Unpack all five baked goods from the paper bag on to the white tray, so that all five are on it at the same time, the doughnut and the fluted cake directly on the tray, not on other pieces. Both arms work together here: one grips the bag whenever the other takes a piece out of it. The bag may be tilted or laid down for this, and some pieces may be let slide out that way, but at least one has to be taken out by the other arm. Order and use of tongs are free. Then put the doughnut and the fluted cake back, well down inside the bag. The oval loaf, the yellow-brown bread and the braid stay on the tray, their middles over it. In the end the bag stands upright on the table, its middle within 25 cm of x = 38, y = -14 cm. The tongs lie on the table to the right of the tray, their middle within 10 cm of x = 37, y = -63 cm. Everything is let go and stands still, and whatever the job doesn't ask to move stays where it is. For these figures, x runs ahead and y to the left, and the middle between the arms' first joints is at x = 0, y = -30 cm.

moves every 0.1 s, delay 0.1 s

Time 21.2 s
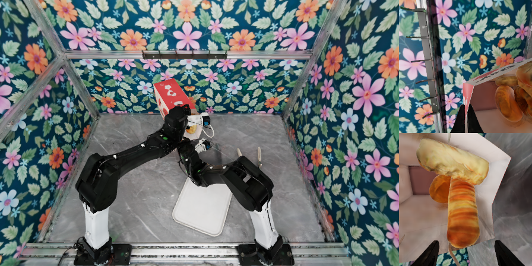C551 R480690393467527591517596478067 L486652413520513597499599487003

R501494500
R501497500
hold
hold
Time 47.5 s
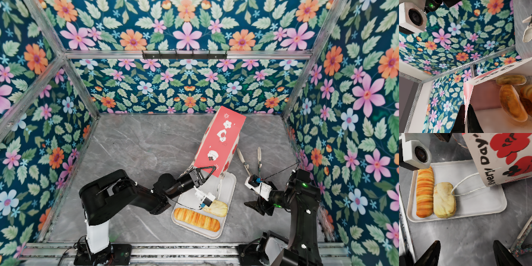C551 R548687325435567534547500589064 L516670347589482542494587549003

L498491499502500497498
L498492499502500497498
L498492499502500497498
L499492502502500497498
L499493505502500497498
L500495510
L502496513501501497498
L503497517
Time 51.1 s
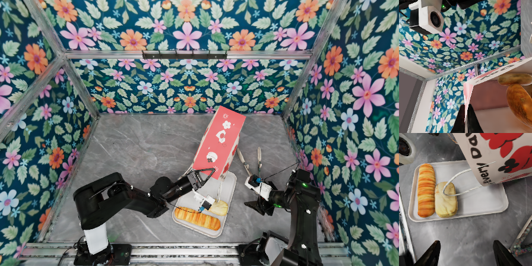C551 R548687325435568534547500589064 L515666343589479541498587549003

hold
hold
hold
hold
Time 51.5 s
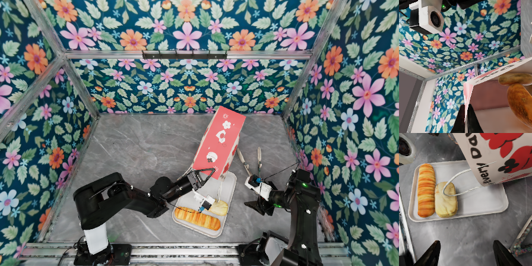C551 R548687325435568534547500589064 L515666343589479541498587549003

hold
hold
hold
hold
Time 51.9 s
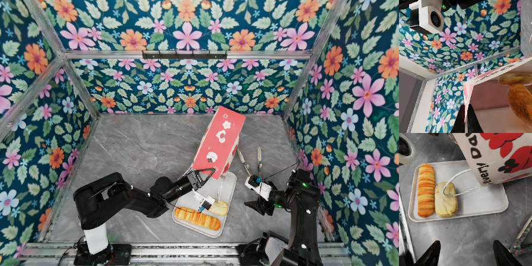C551 R548687325435568534547500589064 L515666343589479541498587549003

hold
hold
hold
hold
hold
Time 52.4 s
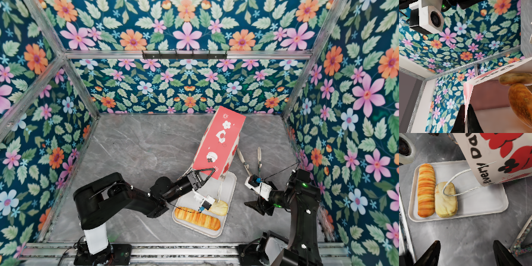C551 R548687325435568534547500589064 L515666343589479541498587549003

hold
hold
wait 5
L506500523499498500498
L511499546498496499498
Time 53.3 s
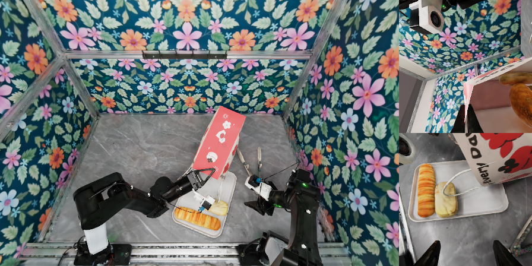C551 R548687325435568534547500589064 L515666344589479541498587549003

L500501518497497500498
L484508476496499503498
L494515484495501505498
L513504515498503502498
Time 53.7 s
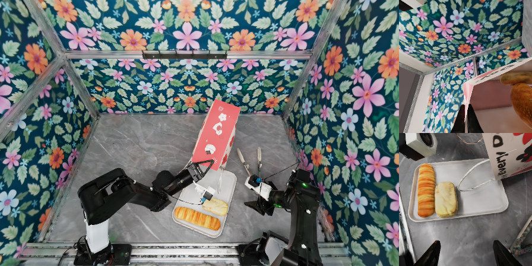C551 R548687325435568534547500589064 L514668347588481544496588547003

L505493507
L487501480498499502498
L493514487496500505498
L511505517499501503498
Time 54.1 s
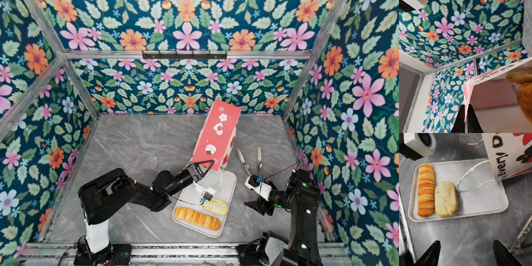C551 R548687325435568534547500589064 L514668347588480544497589546003

L505494508
L487502480498498502498
L491516481496500506498
L506510505498501504498
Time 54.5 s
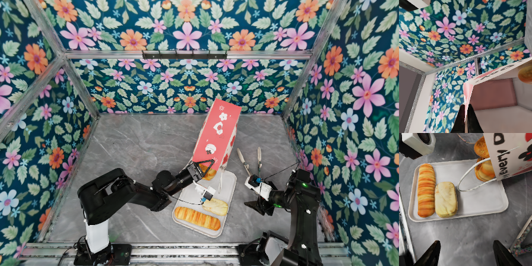C551 R548687325435568534547500589064 L514666346587478543498588548003

L510502521
L506510519498499503498
L503521505495501507498
L504524499494501507498
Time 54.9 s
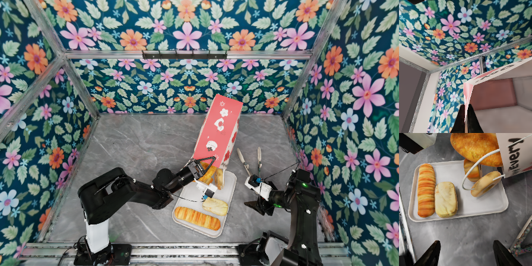C551 R548687325435568534547500589064 L515660352585471544502585552003

L504524499494501507498
L504524499494501507498
L503524501494501507498
L503523501494501507498
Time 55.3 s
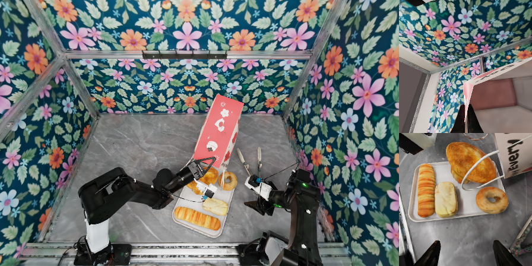C551 R548687325435568534547500589064 L515661352586472543502585552003

L502522501494500507498
L502519501495500506498
L502515501496500505498
L501509502497500503498
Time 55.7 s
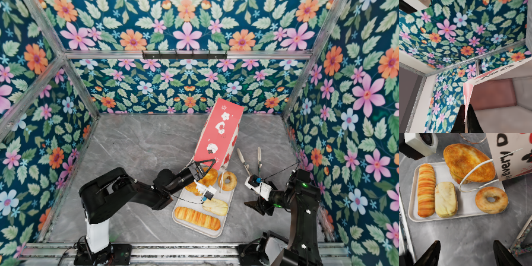C551 R548687325435568534547500589064 L516665352587477543499587549003

L501504501
hold
hold
L499498500
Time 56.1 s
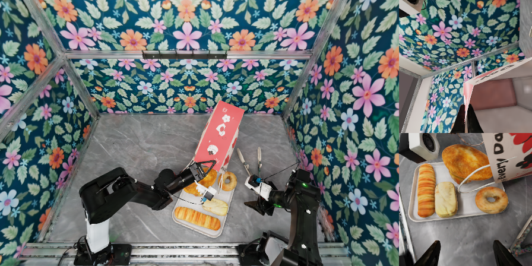C551 R548687325435568534547500589064 L516667352588480544497588547003

L499497500
L499497500
L500497499
L500497500
L499497500
L499497500
L500497500
L503500507497500502498
L507502515492501505498
L511497529487501507498
L513488541484500506498
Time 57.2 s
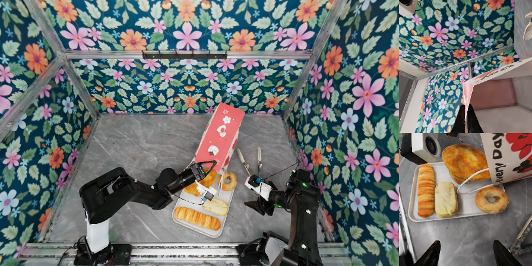C551 R548687325435568534547500589064 L518668354589485544494590542003

L505471551480495506498
L497460553477492506498
L483452555476485504498
L472452557476478502498
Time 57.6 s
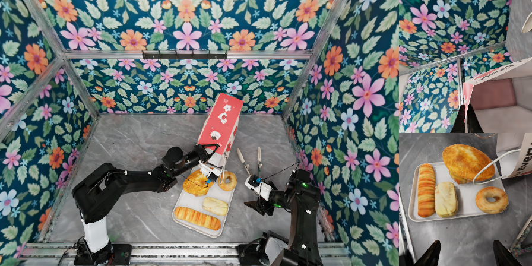C551 R548687325435568534547500589064 L519656372585496552489596525003

L455474558474471502498
L443495559473465503498
L433502553472465502498
L428495549474465500498
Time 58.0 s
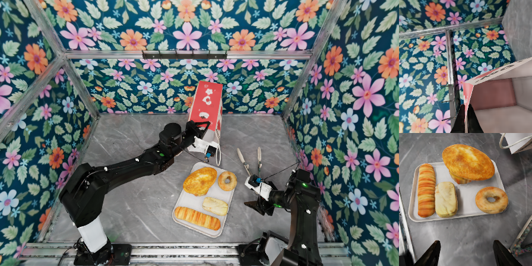C551 R548687325435568534547500589064 L505651390566512574485599498003

R502503510500505493500 L426479542477467497498
R505506521499509485500 L425466537480468494498
R500506530494518481500 L423469534481469493498
R498505536490527480500 L422479532481470493498
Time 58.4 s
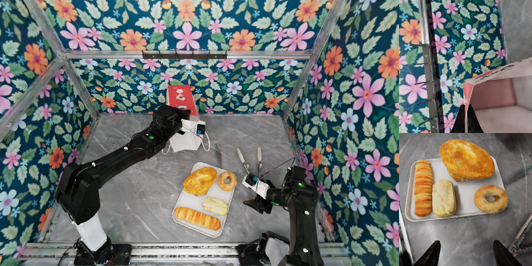C551 R546689327442575533547498588064 L484645404541527587493596473003

R496503538487533480500 L421493529480471492498
R497500541487537481500 L422506527479472492498
R495500541486538482500 L423518525478473491498
R492501539487537482500 L424523523479474490498
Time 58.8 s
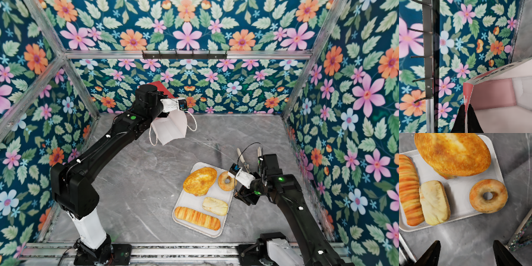C551 R539690335465590526563502577064 L459639414518537591513591460003

R491498534491531487500 L437516517484478490498
R490495528495525492500 L451506513490483491498
R497495517499518496500 L474501505495490494498
R502496510500512497500 L488499501497494497498
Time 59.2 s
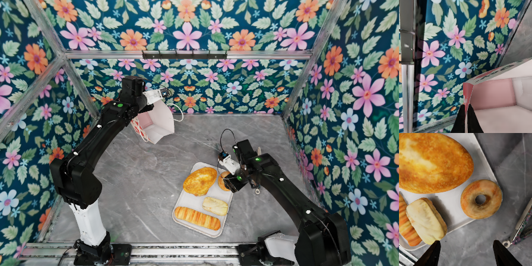C551 R534691343480596522579502561064 L441643420504547588530584454003

R503497505502507498500 L497501499498497499498
R502496506502504499500 L497499500
R501496506503503499500 L498498501
R500496506503502500500 L498497501
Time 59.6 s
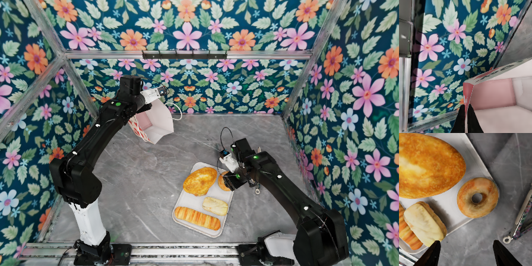C551 R535691343482596521582502557064 L441644420503548587532582453003

R500496506503501500500 L498498501
R499497505 L499498500
R499497505 L499500500
R499498504
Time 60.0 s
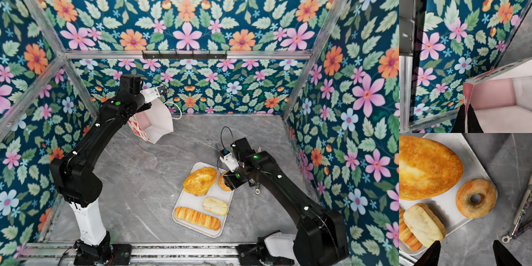C551 R535691344483596523583501556064 L440643420502548587532582454003

R499499502
hold
hold
hold
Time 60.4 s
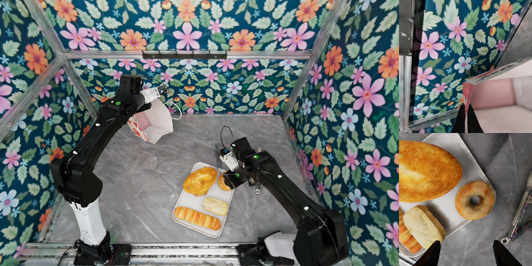C551 R535690345483596524583501556064 L440643420502549587532582454003

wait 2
R495500500498490500500
R490501501497480500500
R483502506495464498508
R479505507493452496508
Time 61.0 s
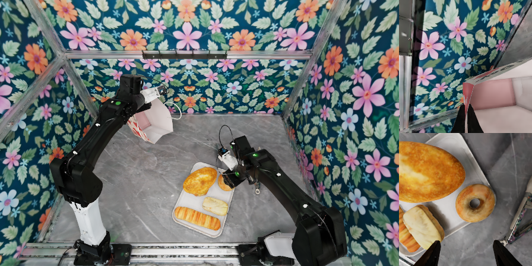C551 R532690347481596522575500567066 L440643420502549587532582454003

R478506508492444495511
R479506505492440495507
R480505502491437495510
R481504500491436495507
